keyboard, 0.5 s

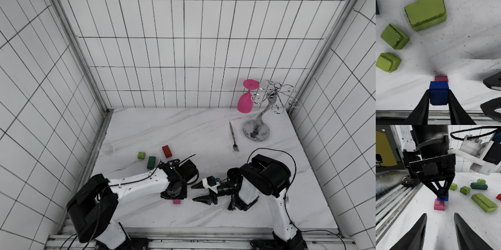R 28 834 319, -99 10 -11, -11 1 99, 50. L -56 834 316, 0 99 16, 100 0 0, 31. Camera 893, 0 76 64, 100 0 0

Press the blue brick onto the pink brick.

R> x1 L> d5 f4 s7 x31
